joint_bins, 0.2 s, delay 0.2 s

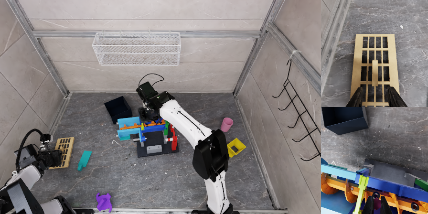R joints 37 115 110 -57 2 18, 396 -9 193, 39 26 -88, 35 -93 -11, 11. L joints 38 68 22 -4 20 23, 266 437 62, 69 10 -71, 14 -99 0, 35. Camera -115 -77 873, 65 1 -76, 1 -100 0

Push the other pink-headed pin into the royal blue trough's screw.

127 123 116 140 127 126 0 128 128 128 128 128 128 95
